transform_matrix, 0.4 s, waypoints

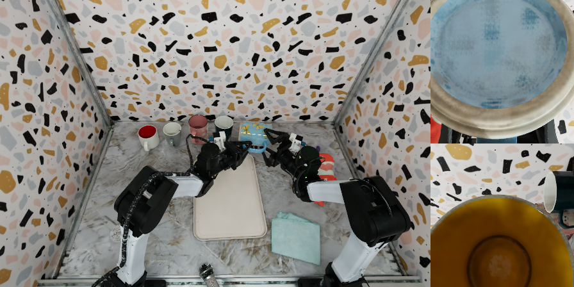R 456 -135 210, 81 58 0, -1 1 -100, 94. L 429 -69 212, 58 -82 0, 0 0 100, 18. Camera -120 64 882, 64 -2 -77, -1 -100 1
right matrix: 0.581 -0.009 0.814 0.456 -0.814 0.006 0.581 -0.135 -0.010 -1.000 -0.004 0.210; gripper: 0.094
left matrix: 0.815 0.002 0.579 0.429 0.579 -0.002 -0.815 -0.069 0.000 1.000 -0.003 0.212; gripper: 0.018

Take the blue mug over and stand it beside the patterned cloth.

right matrix: 0.570 -0.017 0.821 0.482 -0.821 0.009 0.570 -0.121 -0.018 -1.000 -0.009 0.213; gripper: 0.095
left matrix: 0.815 0.008 0.579 0.429 0.579 -0.006 -0.815 -0.069 -0.004 1.000 -0.010 0.211; gripper: 0.000
